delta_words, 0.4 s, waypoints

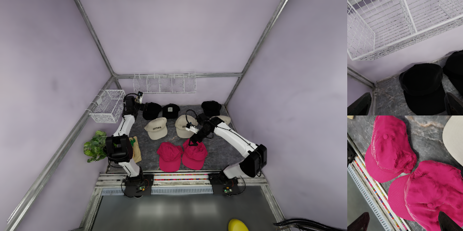R 141 695 322, -46 88 -11, 58 40 71, 90. L -276 597 643, 8 35 93, 93 30 -19, 90. Camera 872, 0 77 63, 100 0 0

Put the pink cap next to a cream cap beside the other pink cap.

done
